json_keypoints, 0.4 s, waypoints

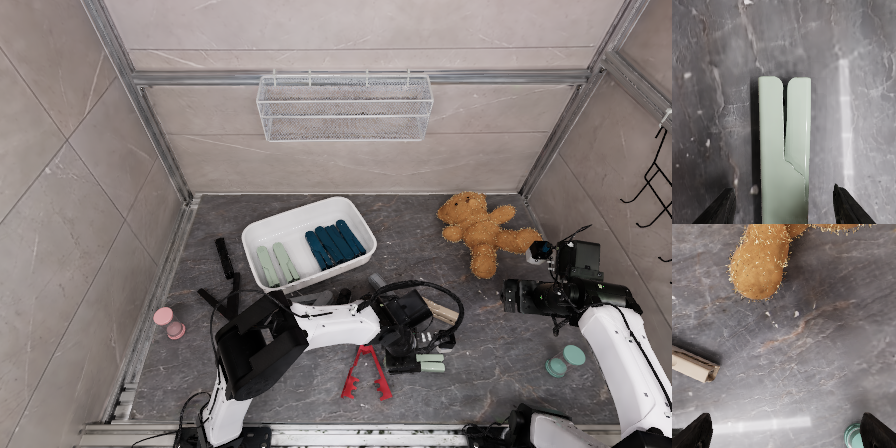R 265 -352 167, 48 -4 -88, -8 -100 0, 91. L 175 -106 47, -3 -43 -90, -100 4 2, 59. Camera -111 65 879, 64 0 -77, 0 -100 -1
{"right": {"points": [207.2, -347.8, 272.3, 269.5, -296.9, 167.3, 260.4, -407.7, 167.1]}, "left": {"points": [179.4, -54.0, 154.7, 136.0, -104.6, 47.4, 214.7, -107.4, 45.8]}}

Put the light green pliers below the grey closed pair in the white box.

{"right": {"points": [207.3, -347.8, 272.4, 269.4, -296.7, 167.4, 260.3, -407.7, 167.1]}, "left": {"points": [177.4, -59.1, 127.6, 134.1, -111.2, 20.8, 213.8, -114.0, 19.6]}}
